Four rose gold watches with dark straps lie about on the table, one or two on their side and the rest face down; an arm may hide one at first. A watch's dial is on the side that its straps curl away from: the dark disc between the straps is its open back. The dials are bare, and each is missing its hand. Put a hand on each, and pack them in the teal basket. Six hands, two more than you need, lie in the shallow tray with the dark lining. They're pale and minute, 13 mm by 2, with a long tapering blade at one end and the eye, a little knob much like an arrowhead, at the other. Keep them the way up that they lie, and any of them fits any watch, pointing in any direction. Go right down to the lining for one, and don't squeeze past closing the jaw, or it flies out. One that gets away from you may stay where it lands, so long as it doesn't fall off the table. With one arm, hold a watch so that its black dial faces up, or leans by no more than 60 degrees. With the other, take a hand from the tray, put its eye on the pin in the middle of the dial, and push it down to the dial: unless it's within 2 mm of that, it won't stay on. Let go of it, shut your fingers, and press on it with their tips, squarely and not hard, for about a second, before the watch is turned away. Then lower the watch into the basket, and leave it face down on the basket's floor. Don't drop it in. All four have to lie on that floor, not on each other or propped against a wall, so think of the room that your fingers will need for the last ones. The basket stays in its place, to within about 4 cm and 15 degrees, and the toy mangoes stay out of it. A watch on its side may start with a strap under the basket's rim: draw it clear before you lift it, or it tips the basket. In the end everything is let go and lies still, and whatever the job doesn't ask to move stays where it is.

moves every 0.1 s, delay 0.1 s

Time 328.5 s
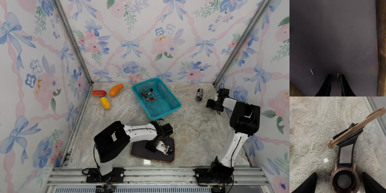C550 R640715400517587546594500465075 L514710316500600500453500412018

L499504499
L499503499
L499503499
L499503499
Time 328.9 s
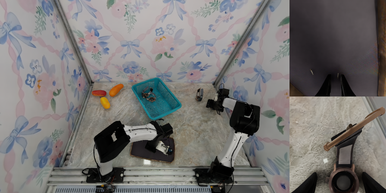C550 R640715400518587546593500464075 L514710316500600500452500412018

R500501499500500501495 L499503499499500501495
R500501499500500501495 L499503499500500501495
R499500500500500501490 L499503499500500501491
R499500500500499500490 L499503500500500501493
R499500500500499500490 L499503501500500501495
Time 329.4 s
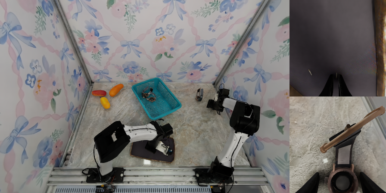C550 R641715400518587546593500464063 L514710315500600500452499412006

R499500500500499500490 L499502501500500501495
R499500500500499500490 L499502501
R499499500500499500490 L499502501
R498499500500499500490 L499502501
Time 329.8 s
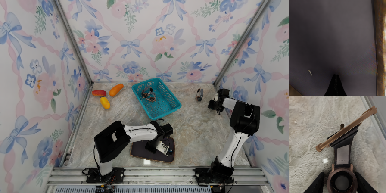C550 R641715400518587546593500464051 L514710315500600500452499412001

R498499500500499501490
R497486500500499501495 L500491501
R496473499500499501495 L500481501
R481458494503499507495 L502466502500498498500
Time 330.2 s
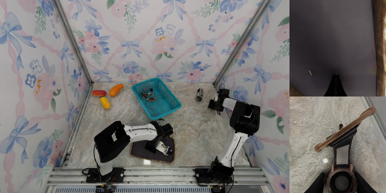C550 R641715400518587546593500464050 L514710315499600499452499412001

R466443489506499513505 L504451503500497496500
R457439488510499516500 L505449503500495494500
R453442489512500517500 L505450500499495492500
R452455490511499518500 L502456499498494492500
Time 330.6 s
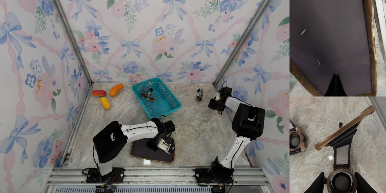C550 R632703395507587549593512464050 L516701316502600500452500412001

R452466489509499519500 L501459499497493492500
R454468488509500519500 L502459500498493491500
R456466489510500518500 L503458500498493490500
R455460491512500518500 L504456500498492489500
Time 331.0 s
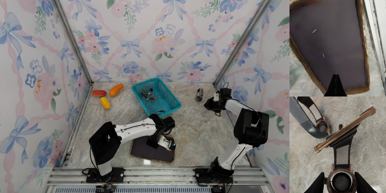C550 R619700388492586551589529465050 L517694316506600497456500410000

R455457494514500519500 L504456500498492488500
R457457496514500518500 L504457500498492488500
R457456497515499518500 L503456499498492488500
R457455497515499518500 L504455499498492487500
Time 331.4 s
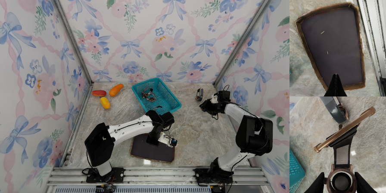C550 R607694383479580556582546466050 L518686317514599496461501408000

R458456497515499518500 L504455499498492487500
R457454496515499519500 L504455499498492487500
R457453495515499519500 L504454499498493487500
R459454495515499519500 L503455499498493488500
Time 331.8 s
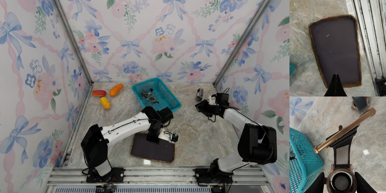C550 R594688378466572561573561469050 L519678317522597495467503406000

R459452494515498519500 L502454499498493487500
R459452493515498520500 L502454498498492487500
R461452493515498519500 L501455498498493487500
R461451491514497519500 L502454498498493487500
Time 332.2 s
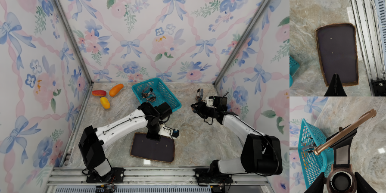C550 R583682373454561565561574473050 L520670317529595494472502404000

R461450490514497520500 L502453498498493486500
R464451491514497519500 L501454497499493487500
R463450488514497520500 L501453497499493486500
R464449486514497521500 L500452496498492486500
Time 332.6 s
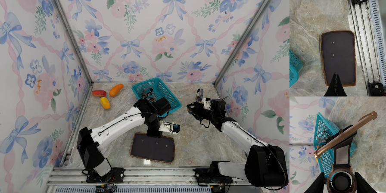C550 R572675368444549567549585478050 L521662318537593494477503403000

R467450487514497520500 L500454497498493486500
R465446483514496522500 L500451497498492485500
R463442480515496525500 L500447496498492484500
R461439474515495527500 L500443496498491483500
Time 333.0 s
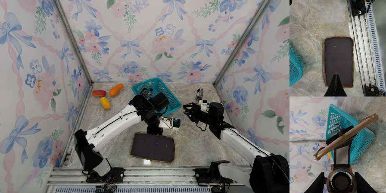C550 R561669362434535567533593483050 L522654318545589494484502401001

R462435473515494529500 L500440496498491482500
R467432474515495530500 L498440496497491482500
R470431473515495530500 L498441495497492482500
R474431471515495531500 L497443495497492483500
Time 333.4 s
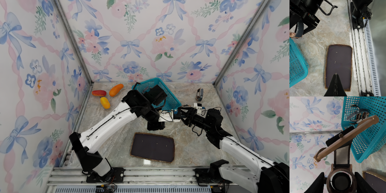C550 R549659352423515562510599489050 L524641319557582497492502400001

R477429469515495531500 L497443494497492483500
R482428468515496532500 L496445493498492483500
R485427466515496532500 L496448494498492484500
R490427465515496532500 L497453493498493485500
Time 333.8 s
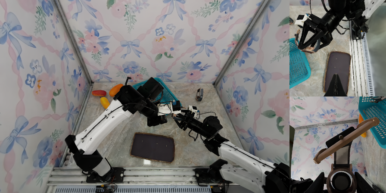C550 R539649342417493555487599494050 L525630319566575499499499400001

R493428466514496532500 L497455494498494485500
R500438474512498527500 L497463494499495487500
R503441474511498527500 L498467495500496488500
R504446475510498526500 L500468495501497489500
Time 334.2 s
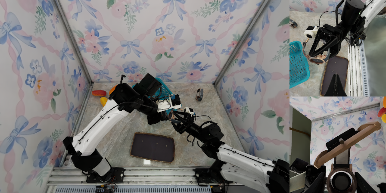C550 R534637333417472549467594498050 L525625319570571500504495400001

R503451475509497524500 L501466496502497488500
R505454477508497522500 L502468496503498488500
R508457480507499521500 L503473496503498489500
R508461481507499519500 L503475495503499490500
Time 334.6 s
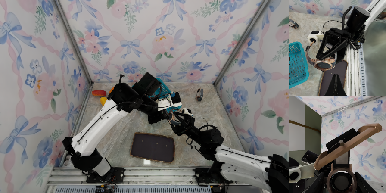C550 R532630327420458544453588499050 L526623320572569501507494400001

R508465483506500517500 L502477495503499491500
R510469487505500515500 L501478494503499491500
R510471488505500514500 L501480494503500492500
R510472489505500513500 L501481495503500492500
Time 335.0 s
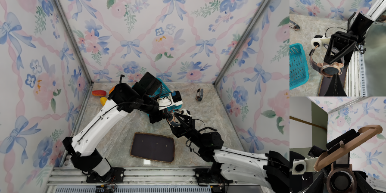C550 R531626324423451542446584500050 L527622320574568501508494401001

R508474488504500512500 L501481495504500492500
R508473487504499512500 L501482494504500493500
R509475489504500511500 L500481494504500493500
R510476491505500510500 L498480495504499493500
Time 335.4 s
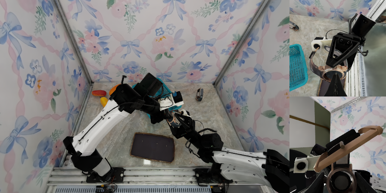C550 R530625322425448541443582499050 L529623319574567501507494400001

R510476492505500510500 L497480497504499493500
R510477492505500509500 L496481496504499493500
R510477492505500509500 L496481496503499494500
R510478492505500509500 L496482496503499494500
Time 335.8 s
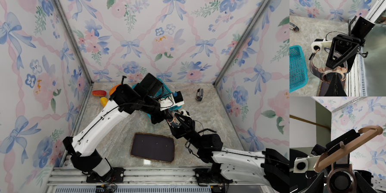C550 R530624322426446541441581500050 L529621319575566502507494400001

R509480493504500507500 L498486498502499495500
R507484495503500505500 L500491500502500497500
R504489497502500503500 L501496501
R501493499 L502499501
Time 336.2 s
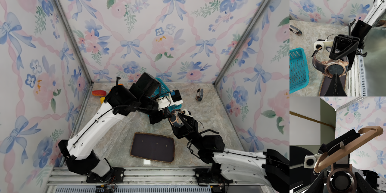C550 R533620320430441539437577502050 L528618318578563504508496400001

R499497501 L501499500
R498500501
R498502501
R498502501 L501502501
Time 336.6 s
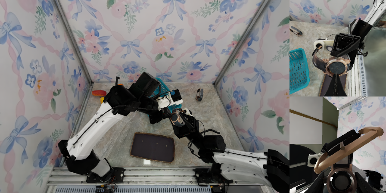C550 R533618320430440539435576503050 L528617318578562504508497400001

R498502501 L501502501
R498503501 L501502500
R498503501 L501502500
R498503501
R498503501
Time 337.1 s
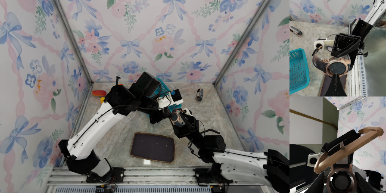C550 R533618320430440539435576503050 L528617318578562504508496400001

R498503501
R499502501
R499502501
hold
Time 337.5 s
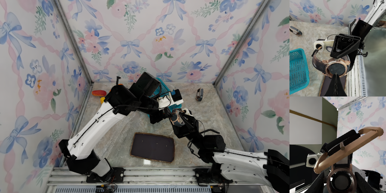C550 R533619320430440539436577503050 L528617318578562504508496400001

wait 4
L501501500
L502502500
L503502500
L504503501
L506504501
L507505501
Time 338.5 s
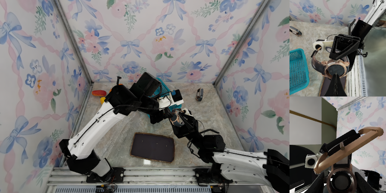C550 R533619320430441539436577502050 L529618318578563503507496400001

L507506502
L506507503
L506507503
L506505502
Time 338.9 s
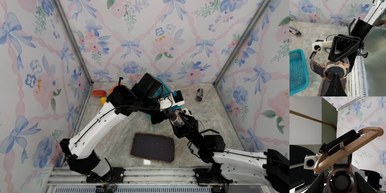C550 R533619320430440539436577502050 L529619318578563503507496400001

L506504502
L506504502
L505503503
L504503502
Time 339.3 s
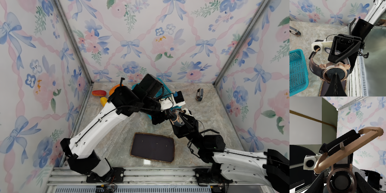C550 R533619320430440539436577503050 L530620318578563503506497400001

L504502502
L504502502
L503502502
L502501502
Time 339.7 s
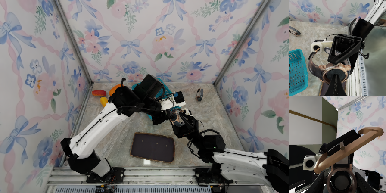C550 R533619320430440539436577503050 L531620318578563503506496400001

hold
hold
hold
hold
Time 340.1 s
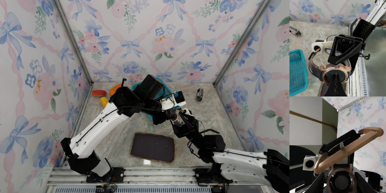C550 R533619321430440540436577503050 L531620319578563503507496400001

L500500500500500500512
L500500500500500500512
L500500500500500500509
R499500498
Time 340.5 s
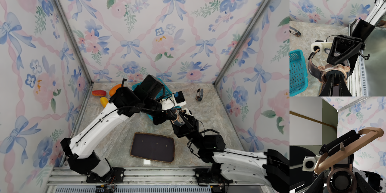C550 R533619321431440540436577503050 L531620319578562503507496400011

R499500498 L497498501
R499500498 L495497501
R499500498 L491494500
R499500498 L489491499
L489491499
L491492498
R502499502 L493496497
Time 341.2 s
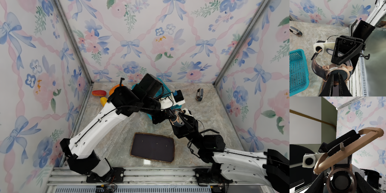C550 R532619320429441538437577502050 L530619319578562505508497400011

R502499503 L494497496
R502499503 L494497496
R502499502 L494496497
R502499502 L495496497
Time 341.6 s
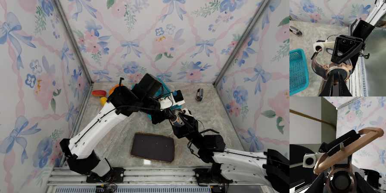C550 R532619320429441538437577502050 L529619319578563504508496400011

R501500502 L497497498
R501499501 L499499498
hold
hold
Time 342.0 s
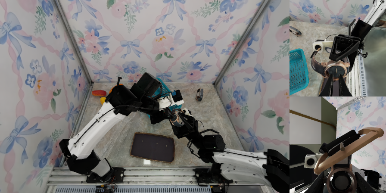C550 R532619320429441539437577502050 L529618318578563503507496400011

hold
hold
hold
L502500501500500500495
L504501502500500500495
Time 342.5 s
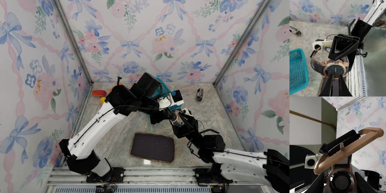C550 R533619320430441539436577502050 L529618318578563503507496400008

L505502502500500500495
L507505502
L507505502
L507505502
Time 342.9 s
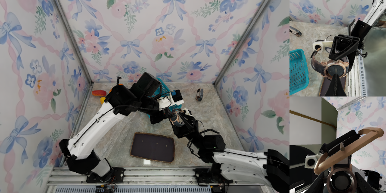C550 R533619320430441539436577502050 L529617318578562503507496400000

L506506503
L506506503
L506506503
L506506503
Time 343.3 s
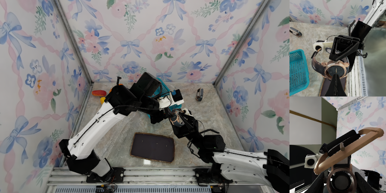C550 R533619320430441539436577502050 L529617318579562503507497400000

L505507502
L503506502
L501503501
hold
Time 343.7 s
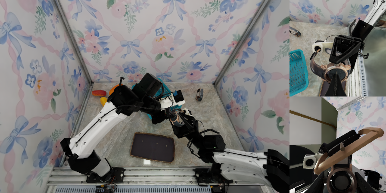C550 R533619320430441539436577502050 L530619319578562503507496400000

hold
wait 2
L501500499
L502500498
L502500498
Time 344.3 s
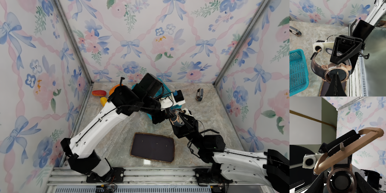C550 R533619320430441539436577502050 L530619319578563503507496400000

L502501499
L501502500
L501502500
L501502500
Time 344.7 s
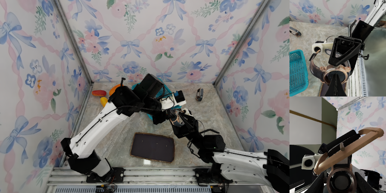C550 R533619320430441539436577502050 L531619319578563503507496400000

L501501500
L502502500
L503503500
L503503500
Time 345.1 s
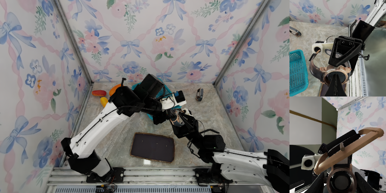C550 R533619320430441540436577503050 L531619319578562504508497400000

L503504499
L503504498
L503504498
L503504497
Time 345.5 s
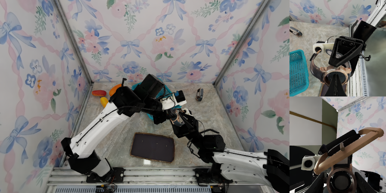C550 R533619321430441540436577503050 L532620319578562505508497400000

L502503497
L502503498
L502503497
L502503498
L502503498
L502503498
L502503498
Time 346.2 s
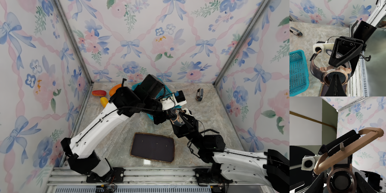C550 R533619320430441540436577503050 L532619319578562505508497400000

L502503498
L502503498
R500501499 L491494498
R500503500 L480485498
R494510507501501492500 L470480498498499502500
R489517517501505485500 L462476499498498502500
R484525526500508478500 L464486497497497503500
R481529531500509474500 L470497495495496505500
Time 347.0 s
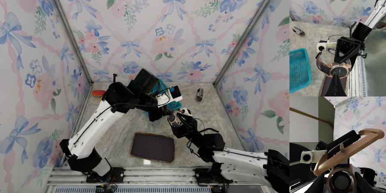C550 R530621321424446536444583505050 L524613320578562507511497401000

R481534533500509472500 L476509494494495507500
R482537534499509471500 L478509495494493507500
R483540535499509470500 L477512498494491507500
R483543536499509469500 L476514499493488507500
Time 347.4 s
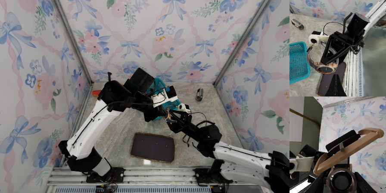C550 R524626328415465538466593511050 L521617319574567505515491402000

R486545538499509469500 L475517500493486508500
R488545538499509469500 L475518500493485508500
R491544538500509469500 L475520501494484509500
R493542538501508469500 L476521501494484509500
